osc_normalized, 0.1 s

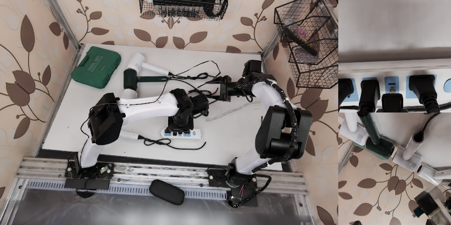R 336 -185 179, 22 86 -46, -89 -1 -46, 54. L 188 -75 74, 1 -4 -100, 3 -100 4, 14. Camera -131 -35 833, 47 2 -88, 5 -100 1

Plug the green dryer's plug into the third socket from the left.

[0.000, 0.000, 0.000, 0.000, 0.000, 0.000, -0.16, -0.001, 0.005, -0.028, 0.011, 0.004, 0.000, 1.00]
